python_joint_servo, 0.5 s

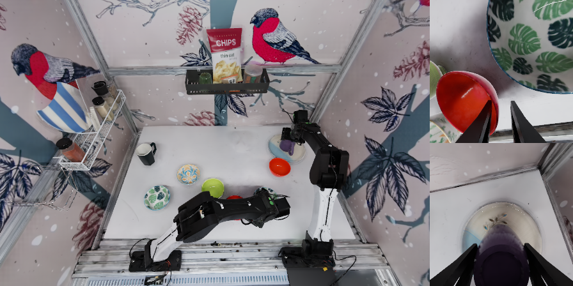R joints -5 132 114 -38 7 8, 573 -375 97, 53 -14 -84, -25 -97 0, 71. L joints -74 127 100 -66 -20 -43, 164 -82 49, 32 12 -94, -49 -83 -27, 27. Camera -120 65 881, 65 -1 -76, -2 -100 -1
right.servo_j([-0.088, 2.299, 1.982, -0.669, 0.114, 0.132])
right.gripper.move(0.071)
left.servo_j([-1.292, 2.214, 1.753, -1.143, -0.348, -0.752])
left.gripper.move(0.027)

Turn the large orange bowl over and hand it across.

right.servo_j([-0.088, 2.305, 1.959, -0.650, 0.116, 0.131])
right.gripper.move(0.064)
left.servo_j([-1.280, 2.198, 1.725, -1.125, -0.353, -0.746])
left.gripper.move(0.000)
